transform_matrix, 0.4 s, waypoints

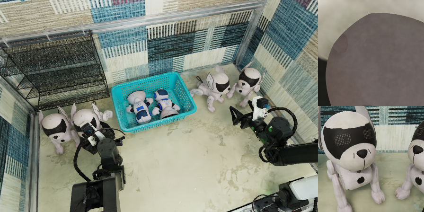R 373 -308 137, 100 4 -9, 3 -100 -6, 92. L 466 314 143, 94 34 -8, 35 -92 16, 73. Camera 35 182 823, 54 -19 -82, -32 -95 1
right matrix: 0.093 0.031 0.995 0.373 -0.053 -0.998 0.036 -0.308 0.994 -0.056 -0.091 0.137; gripper: 0.092
left matrix: 0.017 0.349 0.937 0.466 0.180 -0.923 0.340 0.314 0.984 0.163 -0.078 0.143; gripper: 0.073

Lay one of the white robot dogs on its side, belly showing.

right matrix: 0.092 0.031 0.995 0.373 -0.053 -0.998 0.036 -0.308 0.994 -0.056 -0.090 0.137
left matrix: -0.007 0.506 0.863 0.409 0.526 -0.732 0.433 0.336 0.850 0.457 -0.261 0.132; gripper: 0.034
